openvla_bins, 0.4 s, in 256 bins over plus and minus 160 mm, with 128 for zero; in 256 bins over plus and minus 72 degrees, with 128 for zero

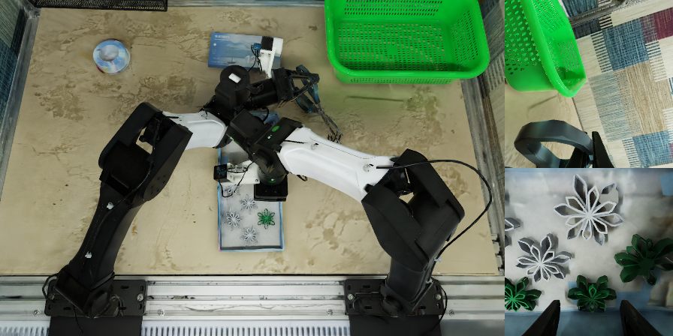R 33 37 874, -6 33 94, 0 -94 33, 55. L 130 -192 848, 95 -29 7, 7 -3 -100, 8. Camera 870, 1 -31 -95

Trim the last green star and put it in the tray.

188 142 95 128 135 140 151 128 131 138 110 132 128 0
